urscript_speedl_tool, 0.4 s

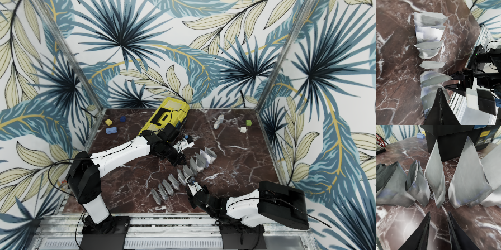R 11 847 274, -54 52 66, 77 0 64, 32. L -14 741 357, 57 82 -7, 51 -42 -76, 0. Camera 894, 0 78 62, 100 0 0

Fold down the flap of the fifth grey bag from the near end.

speedl(in_tool([0.001, -0.001, 0.001, 0.00, 0.00, 0.00]), a=5) # right
rq_move(164) # right
speedl(in_tool([0.001, 0.000, 0.000, 0.00, 0.00, 0.00]), a=5) # left
rq_move(255) # left
